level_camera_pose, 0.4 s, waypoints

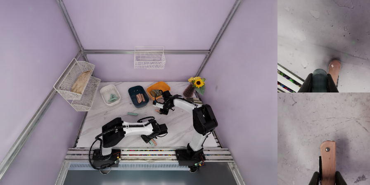R 200 836 448, -26 96 9, 43 3 90, 22. L 58 833 235, -14 98 13, 74 1 67, 22. Camera 885, 0 78 63, 100 0 0
R550709362474596509543503590022 L514708309486598513574501567022

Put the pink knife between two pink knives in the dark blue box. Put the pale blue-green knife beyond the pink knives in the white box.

R550706363474596512543501590000 L515706309488598513574500567000
